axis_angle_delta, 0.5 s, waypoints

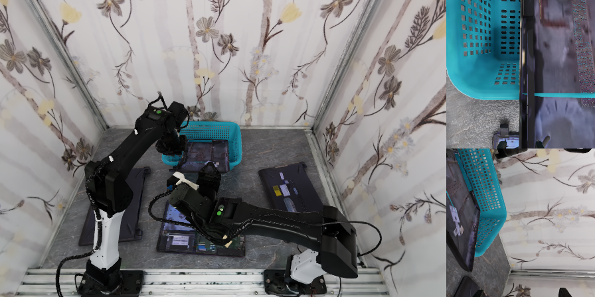R 267 -20 288, 97 -5 -24, 22 -21 95, 54. L 421 119 187, 20 -3 -98, 1 -100 3, 23. Camera -131 -60 885, 64 -1 -77, 0 -100 1

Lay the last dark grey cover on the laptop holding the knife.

right position: 0.0 -0.1 -0.1; rotation: 0.02 0.04 1.00 0.2; gripper: 5.5
left position: 0.1 -0.1 -0.9; rotation: 0.73 0.68 -0.01 1.2; gripper: 2.3
